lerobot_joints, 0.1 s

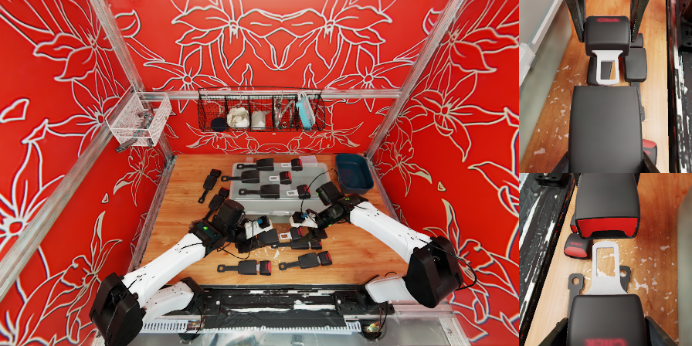R joints 27 81 57 -52 -43 -67, 200 -78 149, -14 69 -71, 99 17 -2, 53. L joints -38 63 41 -27 31 30, 178 58 158, 13 -75 -65, -98 -18 1, 48. Camera -129 66 887, 65 0 -76, 0 -100 0
{"right_j1.pos": 26.7, "right_j2.pos": 81.3, "right_j3.pos": 57.5, "right_j4.pos": -51.9, "right_j5.pos": -43.0, "right_j6.pos": -67.2, "right_grip.pos": 54, "left_j1.pos": -37.7, "left_j2.pos": 62.6, "left_j3.pos": 41.2, "left_j4.pos": -27.5, "left_j5.pos": 30.5, "left_j6.pos": 30.3, "left_grip.pos": 49}

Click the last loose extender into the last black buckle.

{"right_j1.pos": 28.0, "right_j2.pos": 81.4, "right_j3.pos": 57.4, "right_j4.pos": -50.2, "right_j5.pos": -41.9, "right_j6.pos": -65.6, "right_grip.pos": 12, "left_j1.pos": -37.7, "left_j2.pos": 62.7, "left_j3.pos": 41.2, "left_j4.pos": -27.5, "left_j5.pos": 30.5, "left_j6.pos": 30.3, "left_grip.pos": 5}
